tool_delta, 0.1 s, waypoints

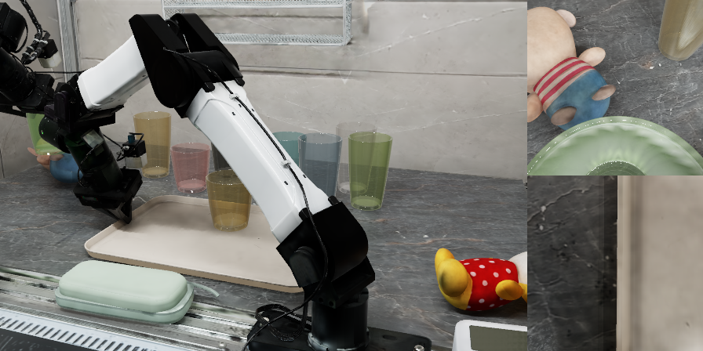R -249 384 937, 18 89 42, 94 -4 -33, 6. L -412 225 1070, 24 67 70, 95 0 -32, 83. Camera 403, 0 31 95, 100 0 0

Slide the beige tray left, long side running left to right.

R506494501504501502494 L499500500500500501460
